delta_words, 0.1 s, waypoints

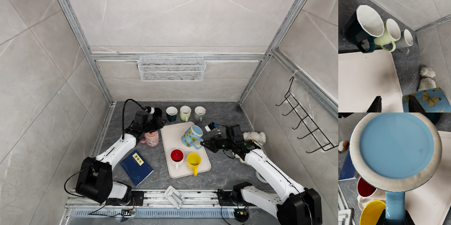R 200 712 366, -72 59 35, 65 41 64, 19. L -33 684 487, 68 46 57, 62 -77 -13, 33. Camera 891, 0 77 64, 100 0 0

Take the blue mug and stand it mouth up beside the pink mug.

R left 20 up 50 away 10 tipaway 2 cw 6 tipleft 15 close 19 L up 30 near 40 tipaway 5 cw 3 tipright 14 open 1
